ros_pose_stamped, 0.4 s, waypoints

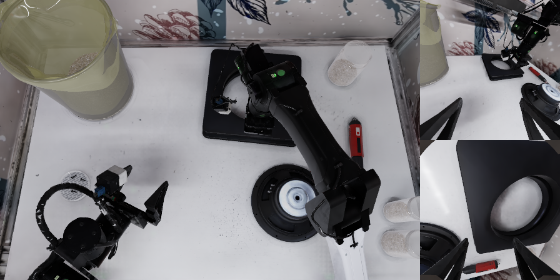R 456 -111 107, 14 -2 -99, 98 -11 15, 77. L 271 151 197, 84 -46 -29, -41 -88 23, 95. Camera 147 2 848, 31 1 -95, 0 -100 -1
right_pose: {position: {x: 0.4561, y: -0.1110, z: 0.1072}, orientation: {x: 0.742, y: 0.666, z: 0.046, w: 0.057}}
right_gripper: {position: 0.0768}
left_pose: {position: {x: 0.2710, y: 0.1509, z: 0.1972}, orientation: {x: 0.795, y: -0.107, z: 0.557, w: 0.217}}
left_gripper: {position: 0.0946}

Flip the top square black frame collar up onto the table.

right_pose: {position: {x: 0.4534, y: -0.1121, z: 0.1062}, orientation: {x: 0.745, y: 0.664, z: 0.036, w: 0.054}}
right_gripper: {position: 0.0756}
